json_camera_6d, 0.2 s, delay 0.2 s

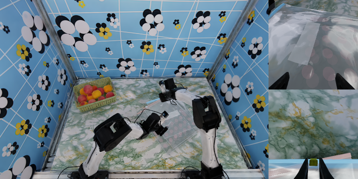R 216 60 1066, -16 17 97, 94 -28 21, 19. L 191 223 934, 68 -1 73, 58 62 -53, 82. Camera 884, -1 -64 -77
{"right": {"position": [0.216, 0.060, 1.066], "rotation": [-0.308, -0.944, 0.116, 0.937, -0.281, 0.205], "gripper": 0.019}, "left": {"position": [0.191, 0.223, 0.934], "rotation": [0.451, -0.781, -0.433, 0.577, 0.625, -0.526], "gripper": 0.082}}

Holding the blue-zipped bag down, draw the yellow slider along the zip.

{"right": {"position": [0.199, 0.063, 1.060], "rotation": [-0.297, -0.948, 0.116, 0.940, -0.268, 0.211], "gripper": 0.008}, "left": {"position": [0.186, 0.232, 0.939], "rotation": [0.480, -0.781, -0.400, 0.577, 0.624, -0.527], "gripper": 0.083}}
